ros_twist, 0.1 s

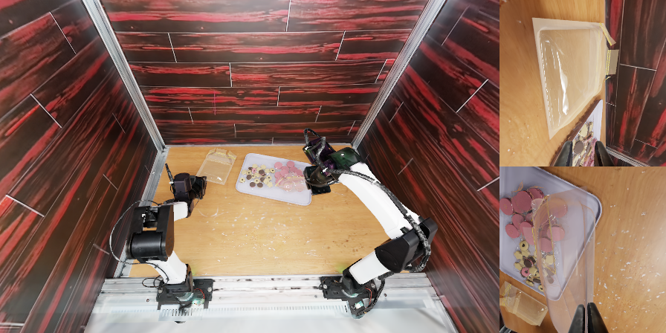R 303 -167 230, 29 5 -96, -94 -15 -30, 1. L 437 273 91, 85 -25 -47, 45 -12 88, 15. Camera -120 70 885, 62 -1 -78, -2 -100 0

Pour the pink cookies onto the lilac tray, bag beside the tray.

right_twist: {linear: {x: 0.043, y: 0.019, z: 0.053}, angular: {x: 0.19, y: -0.51, z: -0.01}}
right_gripper: {position: 0.000}
left_twist: {linear: {x: 0.000, y: 0.000, z: 0.000}, angular: {x: 0.00, y: 0.00, z: 0.00}}
left_gripper: {position: 0.016}
